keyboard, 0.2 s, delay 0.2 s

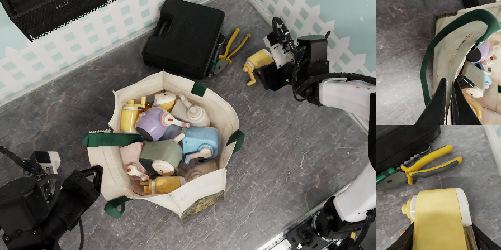R 227 769 462, -38 69 61, 86 2 51, 62. L -191 634 128, 28 62 73, 60 -71 37, 5. Camera 820, 0 94 35, 100 0 0

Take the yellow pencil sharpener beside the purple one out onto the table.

R> f4 s1 x6 L> x5
